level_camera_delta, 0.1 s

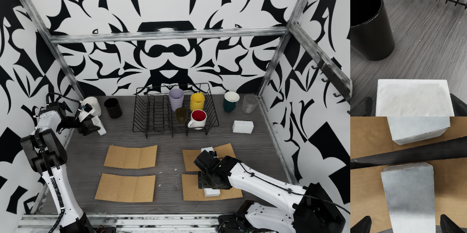R 132 802 271, -2 98 19, 100 2 -1, 78. L -455 792 594, 63 65 42, 54 1 -84, 80. Camera 868, -2 78 62, 100 3 0

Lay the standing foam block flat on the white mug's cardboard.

R525471549505539490495 L503504498499500499490
